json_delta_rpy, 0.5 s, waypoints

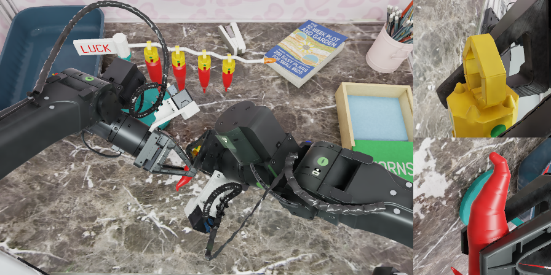R 235 16 189, 44 58 -69, 12 72 68, 38. L 211 37 180, -36 -85 -39, -54 -15 83, 21. Camera -2 3 716, 46 1 -89, 1 -100 0

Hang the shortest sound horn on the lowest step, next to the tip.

{"right": {"position": {"x": -18.9, "y": -30.2, "z": 34.2}, "rotation": {"roll": 1.8, "pitch": 0.3, "yaw": -2.9}, "grip": 0.51}, "left": {"position": {"x": 5.8, "y": -1.4, "z": -0.9}, "rotation": {"roll": 0.3, "pitch": -1.5, "yaw": 2.3}, "grip": 0.00}}
